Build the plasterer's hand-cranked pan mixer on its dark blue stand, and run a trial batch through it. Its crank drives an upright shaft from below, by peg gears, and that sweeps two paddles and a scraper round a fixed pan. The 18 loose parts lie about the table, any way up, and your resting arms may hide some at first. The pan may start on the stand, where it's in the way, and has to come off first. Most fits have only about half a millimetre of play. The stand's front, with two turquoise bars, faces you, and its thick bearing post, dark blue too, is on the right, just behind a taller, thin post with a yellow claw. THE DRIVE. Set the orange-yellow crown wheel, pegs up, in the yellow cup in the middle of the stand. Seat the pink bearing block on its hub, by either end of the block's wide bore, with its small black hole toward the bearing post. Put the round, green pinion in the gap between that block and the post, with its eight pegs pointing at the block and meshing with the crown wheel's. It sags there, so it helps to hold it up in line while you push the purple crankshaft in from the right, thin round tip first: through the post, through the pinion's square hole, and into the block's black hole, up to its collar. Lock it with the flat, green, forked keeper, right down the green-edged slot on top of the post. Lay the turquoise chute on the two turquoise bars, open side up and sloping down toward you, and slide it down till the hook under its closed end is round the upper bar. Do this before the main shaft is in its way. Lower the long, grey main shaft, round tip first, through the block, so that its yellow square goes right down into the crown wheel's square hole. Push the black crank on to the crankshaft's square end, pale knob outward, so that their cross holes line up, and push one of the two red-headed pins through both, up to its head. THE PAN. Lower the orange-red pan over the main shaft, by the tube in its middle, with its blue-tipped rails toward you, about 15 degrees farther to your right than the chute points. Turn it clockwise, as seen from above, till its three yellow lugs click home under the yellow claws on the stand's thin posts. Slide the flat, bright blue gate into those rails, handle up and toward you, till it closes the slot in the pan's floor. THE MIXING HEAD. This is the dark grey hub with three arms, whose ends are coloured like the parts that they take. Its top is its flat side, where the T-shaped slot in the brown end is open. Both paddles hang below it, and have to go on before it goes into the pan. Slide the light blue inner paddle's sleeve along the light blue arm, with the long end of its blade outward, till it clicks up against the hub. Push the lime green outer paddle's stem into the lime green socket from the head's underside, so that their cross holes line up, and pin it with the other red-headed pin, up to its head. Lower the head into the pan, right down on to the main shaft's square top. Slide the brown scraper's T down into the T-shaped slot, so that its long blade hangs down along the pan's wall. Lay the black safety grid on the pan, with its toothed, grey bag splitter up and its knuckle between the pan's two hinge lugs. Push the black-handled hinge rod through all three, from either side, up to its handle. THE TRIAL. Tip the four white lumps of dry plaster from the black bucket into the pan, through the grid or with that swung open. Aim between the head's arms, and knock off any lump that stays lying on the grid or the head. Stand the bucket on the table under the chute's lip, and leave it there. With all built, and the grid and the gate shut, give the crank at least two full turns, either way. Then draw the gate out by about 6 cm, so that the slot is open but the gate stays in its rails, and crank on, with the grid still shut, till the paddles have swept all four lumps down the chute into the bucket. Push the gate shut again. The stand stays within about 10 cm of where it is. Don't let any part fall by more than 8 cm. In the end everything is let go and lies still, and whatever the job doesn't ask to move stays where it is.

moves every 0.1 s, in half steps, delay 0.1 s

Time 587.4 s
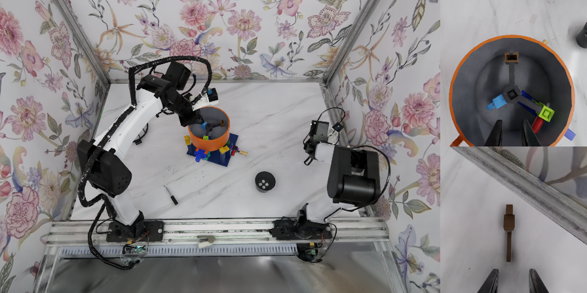C560 R614721378554572543563499422029 L487672379548586518528504404018

R525524533
R521518538506498501500
R517514538506496501500
R510508533506496501500
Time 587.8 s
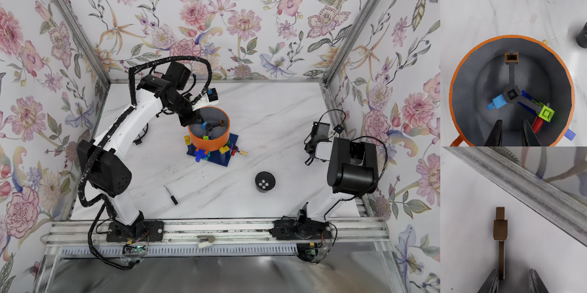C560 R618726380555572542561499421029 L487672379548586518528504404018

R505504526506496501500
R503500522504496501500
R502502518
R502504516
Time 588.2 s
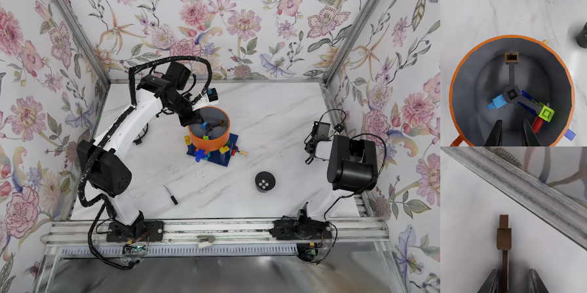C560 R618726382556571543561500421029 L487672379548586518528504404018

R502504516
R502502514
R499502508
R499500504
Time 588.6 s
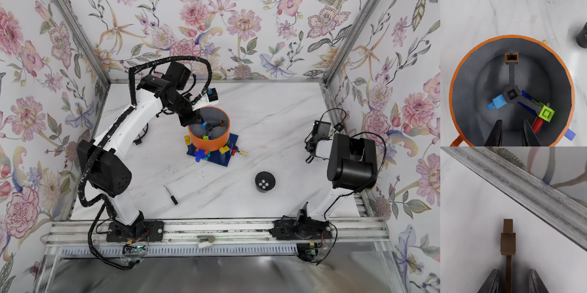C560 R619726383555571544562501422029 L487672379548586518528504404018

hold
hold
R500500500500500500470
R500500500500500500470
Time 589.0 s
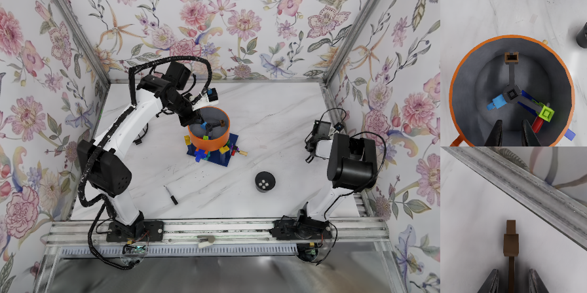C560 R619726384554571545563501422020 L487672379548586518528504404018

R500502498500500500490
hold
hold
hold
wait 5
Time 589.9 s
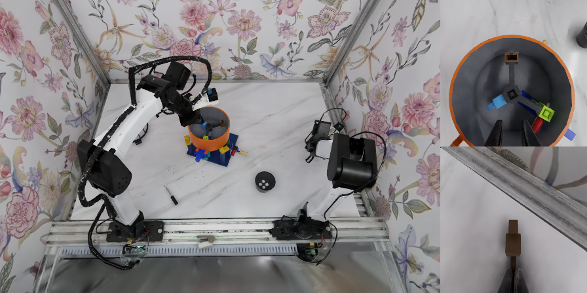C560 R619726384554571545563501422004 L487672379548586518529504404018

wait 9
R500482498 L486488498500496502500
R500464498 L469478496498490502500
R498438512500498500497 L432472493493472505500
R494414531504494497497 L401468487489454508500
R475384556513486494497 L374468474487436510500
R452372561519480491497 L362474462485424510500
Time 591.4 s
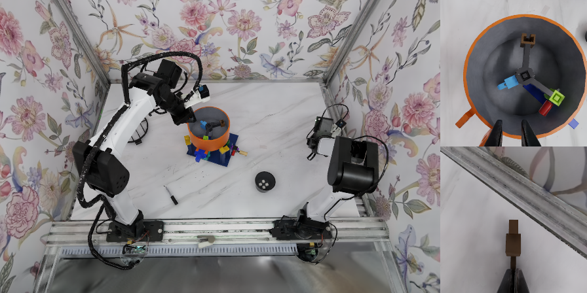C560 R619720385554571545563501423004 L477671381543588521542501409018

R416368553523470491497 L358494450481416511500
R395366548525466489497 L362510450479410511500
R384366536529464488497 L370524445479408511500
R379366530531466490497 L373526442483408510500
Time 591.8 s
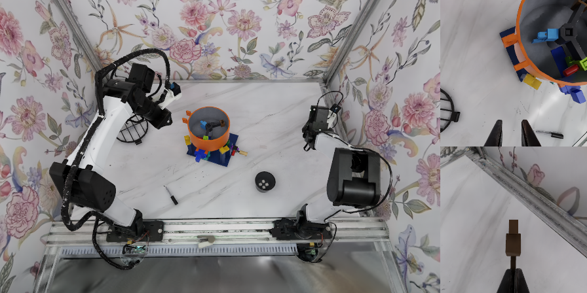C560 R606703393548563561575507434004 L455671375529591529575497434018

R377370516533466492497 L384526443487412510500
R375372504535466491497 L392522444491416509500
R374376492537466493497 L413518451493428509500
R373382483538466495497 L426518457495438509500
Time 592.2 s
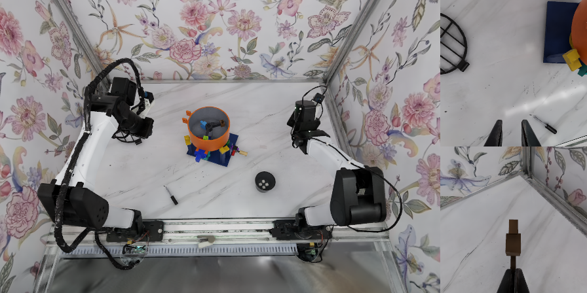C560 R585687396534551579588513454004 L437676367511595531596497472018

R371392473536466497497 L445512467497452506500
R372398464536466499497 L456510472499462506500
R371404458534466501497 L473502481501476506500
R373406452534466501497 L484498488503484504500
